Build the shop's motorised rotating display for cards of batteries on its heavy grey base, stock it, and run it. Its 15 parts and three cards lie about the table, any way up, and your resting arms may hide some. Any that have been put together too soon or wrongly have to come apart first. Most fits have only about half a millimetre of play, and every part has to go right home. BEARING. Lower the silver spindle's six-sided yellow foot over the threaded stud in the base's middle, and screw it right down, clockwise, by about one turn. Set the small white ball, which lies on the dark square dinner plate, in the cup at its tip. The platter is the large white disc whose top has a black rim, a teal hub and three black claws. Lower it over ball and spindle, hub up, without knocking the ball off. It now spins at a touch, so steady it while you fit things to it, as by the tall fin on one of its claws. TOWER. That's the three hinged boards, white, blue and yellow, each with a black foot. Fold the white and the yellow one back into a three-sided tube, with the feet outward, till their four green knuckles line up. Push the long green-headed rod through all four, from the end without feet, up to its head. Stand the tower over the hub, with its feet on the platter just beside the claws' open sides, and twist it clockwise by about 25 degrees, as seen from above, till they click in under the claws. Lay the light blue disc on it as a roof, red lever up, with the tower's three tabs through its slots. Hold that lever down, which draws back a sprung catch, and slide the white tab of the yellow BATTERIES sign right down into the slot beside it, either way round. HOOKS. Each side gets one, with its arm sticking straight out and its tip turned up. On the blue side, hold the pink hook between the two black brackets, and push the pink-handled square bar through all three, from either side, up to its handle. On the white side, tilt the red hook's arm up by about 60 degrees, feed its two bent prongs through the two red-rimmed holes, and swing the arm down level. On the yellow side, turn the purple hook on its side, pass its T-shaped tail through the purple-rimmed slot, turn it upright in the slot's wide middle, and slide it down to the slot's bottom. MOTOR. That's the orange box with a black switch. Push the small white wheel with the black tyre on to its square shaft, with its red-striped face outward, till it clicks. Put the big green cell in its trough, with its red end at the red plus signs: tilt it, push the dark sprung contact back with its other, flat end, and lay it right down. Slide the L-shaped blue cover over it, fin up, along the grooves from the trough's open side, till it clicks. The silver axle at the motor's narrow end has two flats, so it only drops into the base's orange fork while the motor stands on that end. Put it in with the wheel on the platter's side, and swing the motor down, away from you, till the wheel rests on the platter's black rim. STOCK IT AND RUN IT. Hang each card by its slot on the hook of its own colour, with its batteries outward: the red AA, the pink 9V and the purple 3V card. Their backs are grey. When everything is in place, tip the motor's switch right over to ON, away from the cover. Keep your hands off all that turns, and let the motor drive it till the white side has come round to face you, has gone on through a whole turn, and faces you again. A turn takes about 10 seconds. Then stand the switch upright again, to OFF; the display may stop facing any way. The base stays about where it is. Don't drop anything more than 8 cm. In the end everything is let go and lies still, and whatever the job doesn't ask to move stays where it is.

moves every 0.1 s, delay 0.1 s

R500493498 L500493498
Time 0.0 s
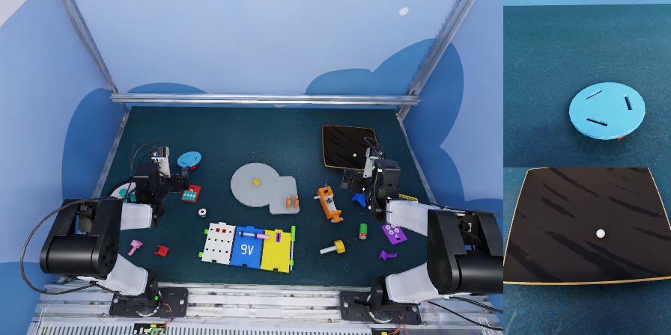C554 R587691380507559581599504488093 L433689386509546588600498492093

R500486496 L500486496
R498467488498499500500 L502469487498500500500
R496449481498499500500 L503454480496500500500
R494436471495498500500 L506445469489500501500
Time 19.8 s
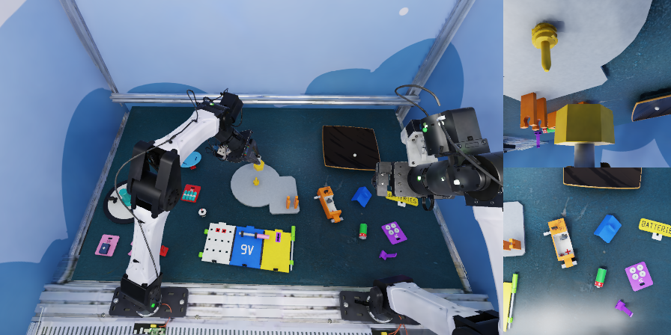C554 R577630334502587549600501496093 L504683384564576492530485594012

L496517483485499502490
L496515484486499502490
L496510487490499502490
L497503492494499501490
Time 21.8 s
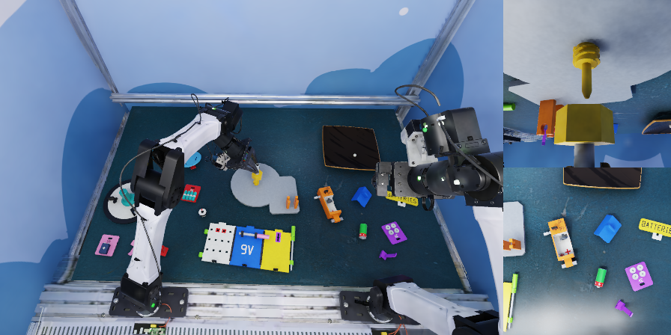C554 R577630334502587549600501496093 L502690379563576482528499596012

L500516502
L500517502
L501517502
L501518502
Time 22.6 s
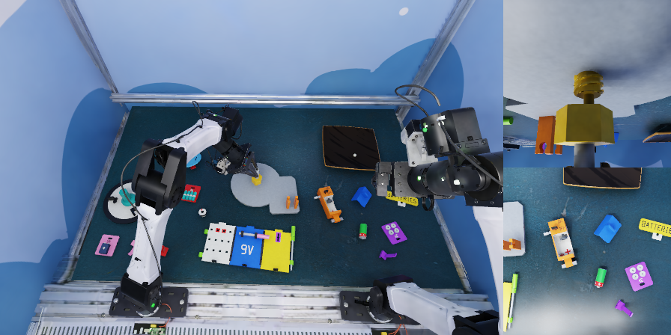C554 R577630334502587549600501496093 L502695379563576482527500596012

L501514501
L501515500
L501515500
L501515500
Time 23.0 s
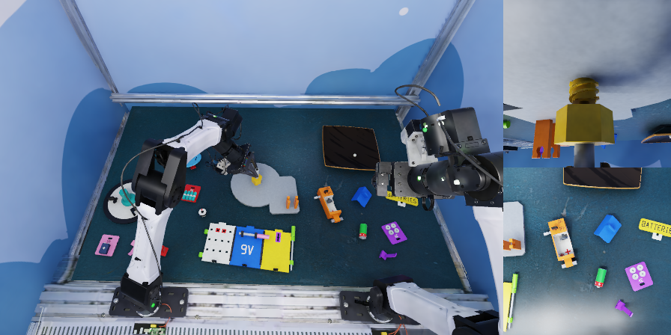C554 R577630334502587549600501496093 L502697379563576483527499596012

L501514500
L501513499
L501512499
L502511499
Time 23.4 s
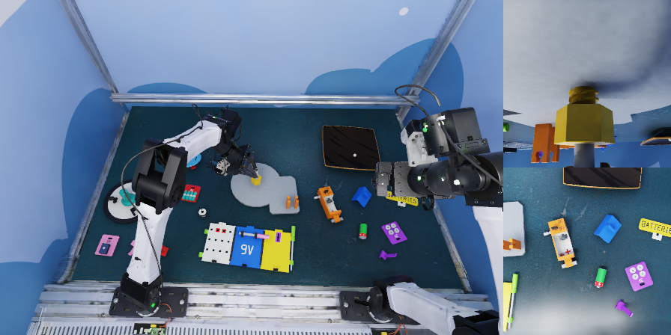C554 R577630334502587549600501496093 L502698379563576483527499596012

L502509499
L502508499
L502507499
L502505499
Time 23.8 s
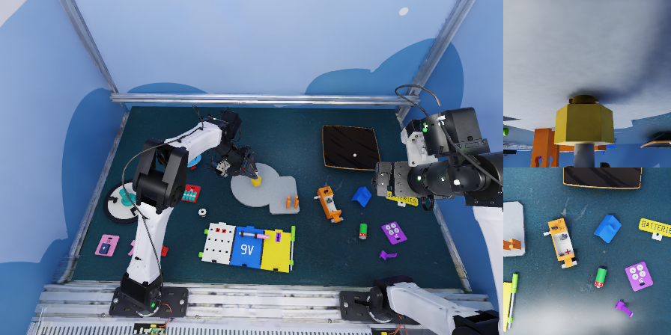C554 R577630334502587549600501496093 L502699380563576483526499596012

L501503499
L501503499
L501503499
L501503499
L501503499
L501503499
L501503499
L500503498
L500503498
L500503498
L500503499499501501507
L499502500
L499501501500500500514
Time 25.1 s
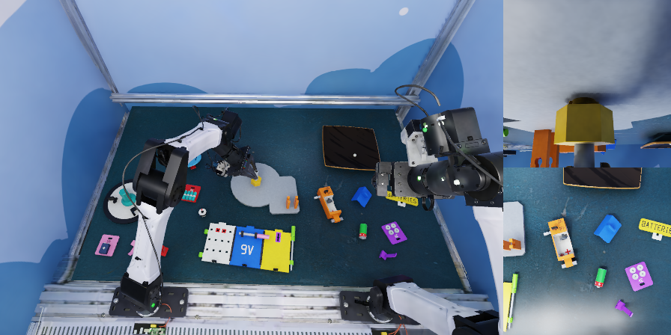C554 R577630334502587549600501496093 L502700380563576483526499596012

L499500502501499500511
L499499501501500500510
L498494503
L496493505503499507500
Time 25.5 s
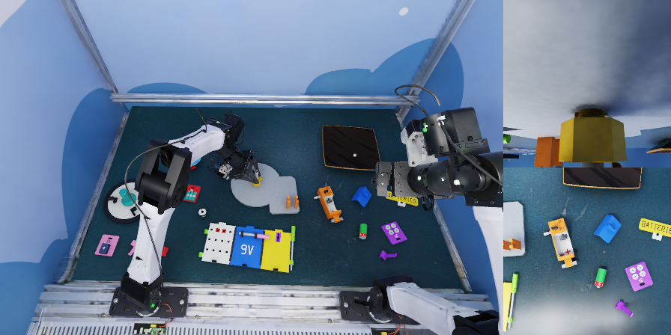C554 R577630334502587549600501496093 L503702378562576482528499596025

L496494505504499515500
L495495505508498529500
L493496504510497541500
L487497503511496545500
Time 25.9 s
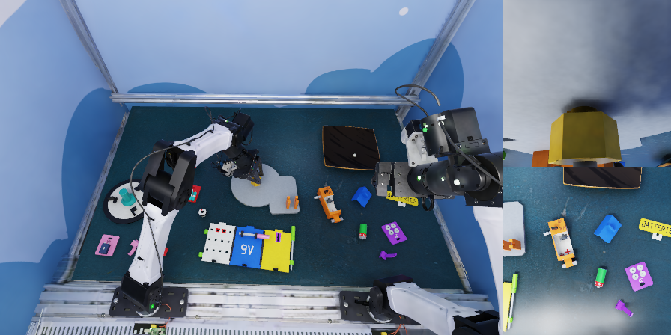C554 R577630334502587549600501496093 L506702378549586487531497595026

L480498503510495546500
L472499503507493538500
L468497504505493529500
L468494502502494519500
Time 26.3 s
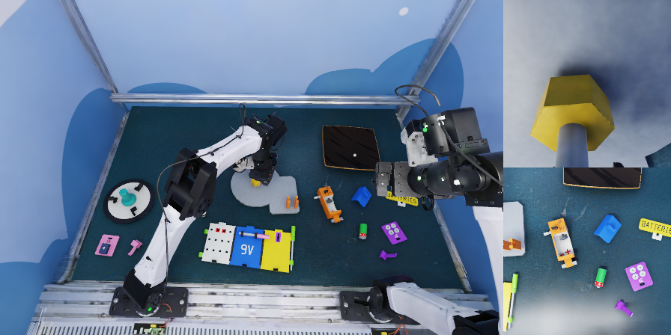C554 R577630334502587549600501496093 L509704377515599499534496594026

L473490505501494511500
L480488506501496506500
L482489505500496505500
L484489504499497504500
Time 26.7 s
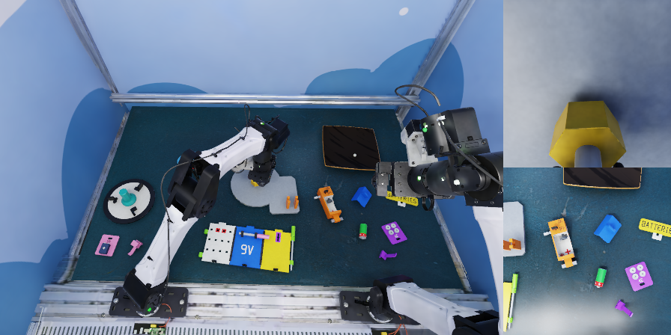C554 R577630334502587549600501496093 L506704378505600501532497595026

L485491503499497503500
L489495501499498502500
L494498499
L500498498
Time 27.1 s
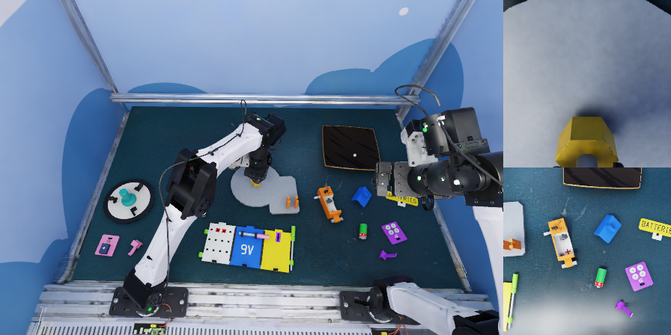C554 R577630334502587549600501496093 L502702379502600501529498596026

L503498499
L503498499
L503498499
L502498500
L502498500
L501498500
L502498500
L502498501
L502497502
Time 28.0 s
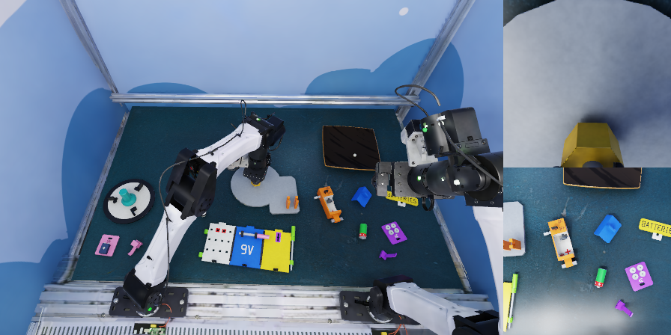C554 R577630334502587549600501496093 L501703379501600500529499596026

L502497502501500499495
L503497501501500499495
L502497501
L502497502
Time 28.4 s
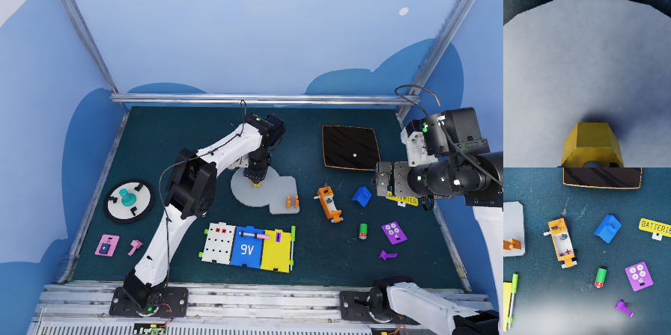C554 R577630334502587549600501496093 L501703379501600500529499596022

L502497502
L501497501
L501497501501500499495
L501497501501500499495
L501497501500500499495
L500498500500500500495
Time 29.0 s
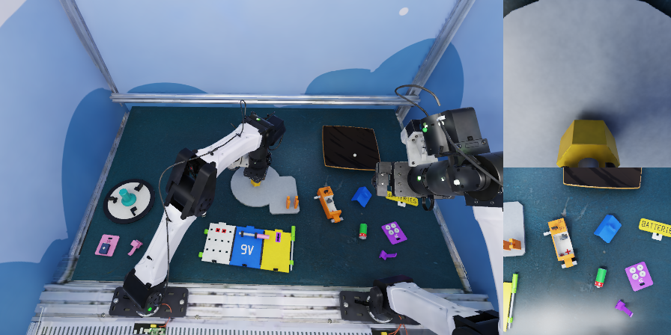C554 R577630334502587549600501496093 L501702379502600501529498596017

L500499500500500500495
L499500499499500500495
L498500498
L499500498
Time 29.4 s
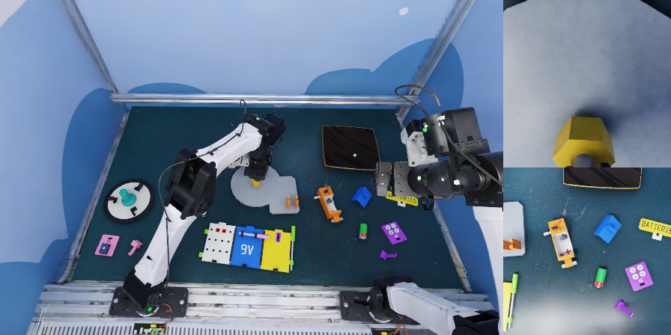C554 R577630334502587549600501496093 L502702379502600502529498596012

L499500498
L499500498499500501495
L499500498499500501508
L499500498
L498500498
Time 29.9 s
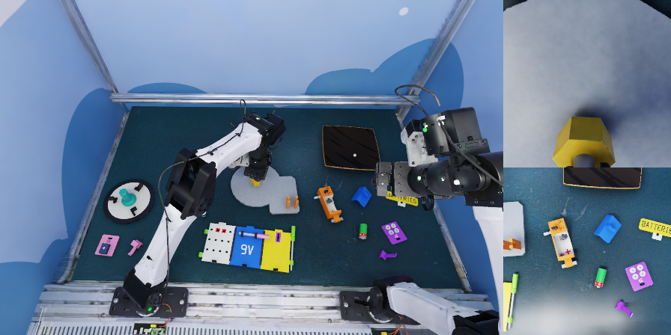C554 R577630334502587549600501496093 L502702379502600502529498596012

L499501498
L499502498
L499502498
L499502498
L499502499
L499502499
L499502499
L499503498
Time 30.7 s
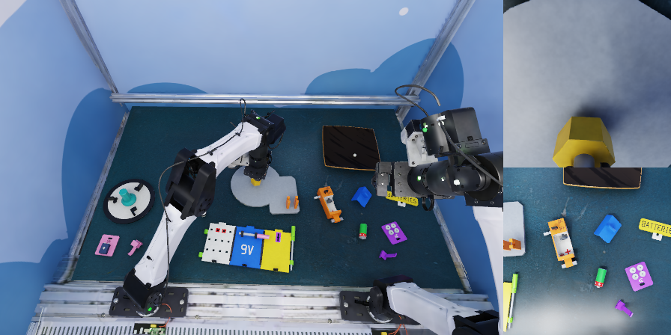C554 R577630334502587549600501496093 L502701379502600502529498596012

L499503499
L499503499
L499503499
L499503499
L499503499
L499503499
L499503499499505501500
L499503499499511501500
L499503499500526501500
L499504499500539501500
L499504499500551502500
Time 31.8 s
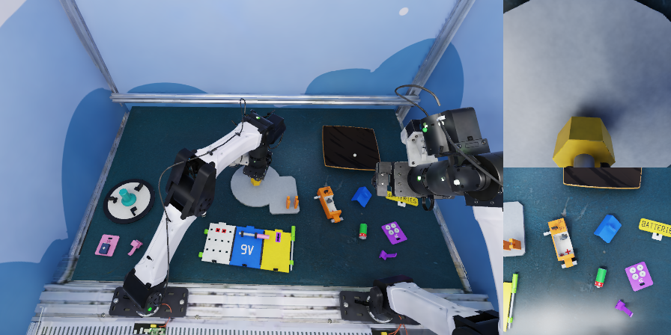C554 R577630334502587549600501496093 L502701379502600501540498592012

L499504499500559502500
L499503500500564502500
L500503500500566502500
L500504501501568501500
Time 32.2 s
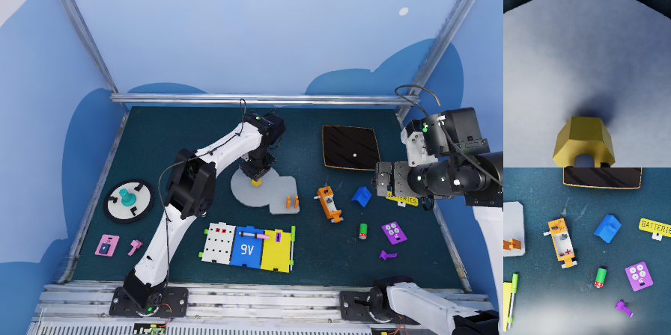C554 R577630334502587549600501496093 L501701380502600499580499560012

L501504501501568501500
L501505502501569501500
L502505502501569501500
L503505502501569500500
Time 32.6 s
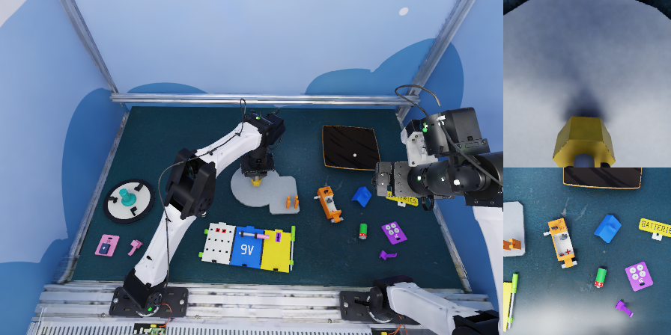C554 R577630334502587549600501496093 L501701380500600498600500501012

L503505502501569500500
L504505502501569500500
L504505503501569500500
L504505502500569499500
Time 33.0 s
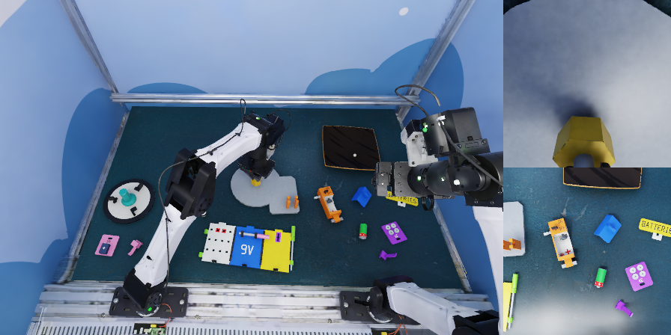C554 R577630334502587549600501496093 L501702381497600498581501441012

L505505502500569499500
L505505501500569499500
L506505501500569499500
L506505500500569499500
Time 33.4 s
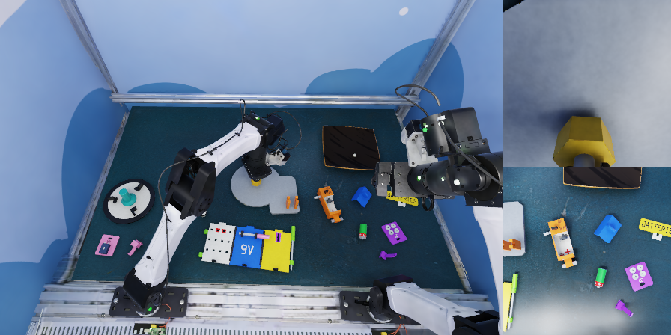C554 R577630334502587549600501496093 L501702381495600500531501405012

L506505500499570499500
L506505499499570499500
L507505498499570499500
L507505497498567499500
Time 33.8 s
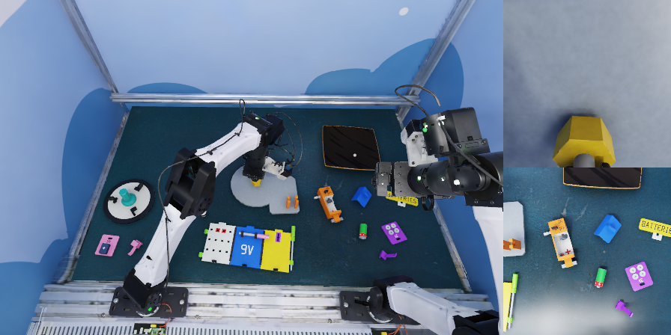C554 R577630334502587549600501496093 L502702381495600502468500405012

L506505497498564499500
L506505496498552499500
L506505495498540498500
L505504495498526498500
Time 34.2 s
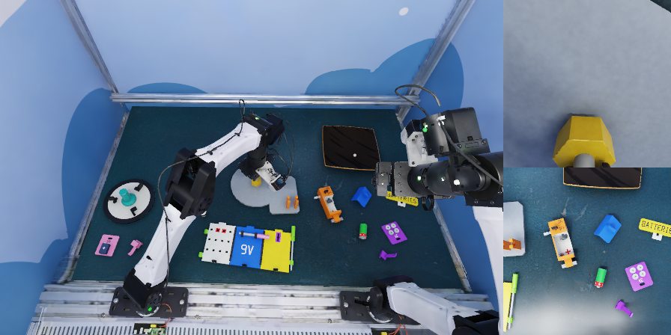C554 R577630334502587549600501496093 L502702381495600504424499436012

L505504495498516498500
L505504495498510498500
L505504495498506498500
L505504494498505498500
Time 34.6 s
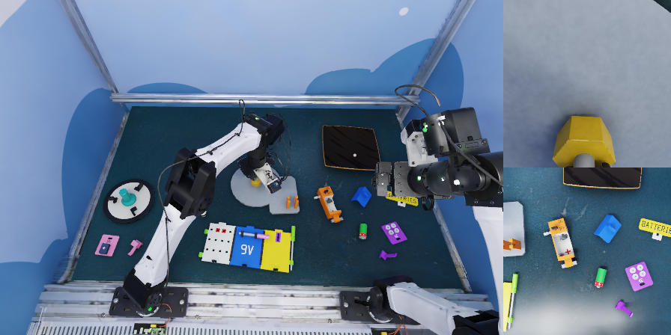C554 R577630334502587549600501496093 L502702381496600505415499447012

L505504494498504498500
L504504495498503498500
L504504495497502498500
L504504495497501498500
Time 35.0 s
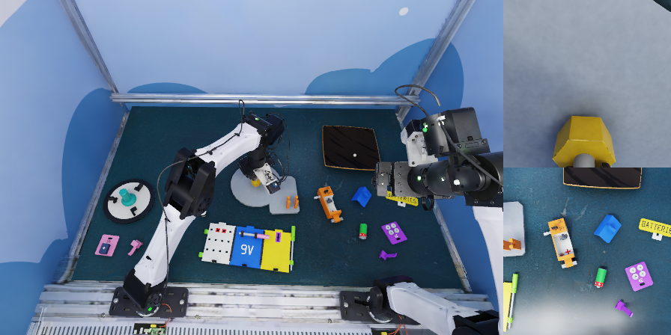C554 R577630334502587549600501496093 L502702381496600505413499450012

L504503495497501498500
L504503495497500498500
L504503495497500498500
L504503495
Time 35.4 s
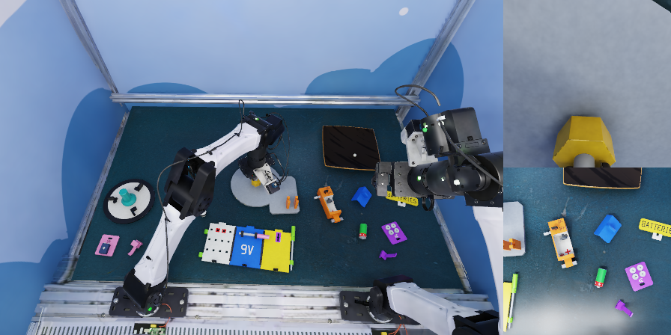C554 R577630334502587549600501496093 L502702381496600505413499451012

L504503495
L504503495
L503503496
L503503496
L503503495
L503503496
L503503496
L503503496
L503503496
L503503496
L503503495
L503503496
L503503496499500500514
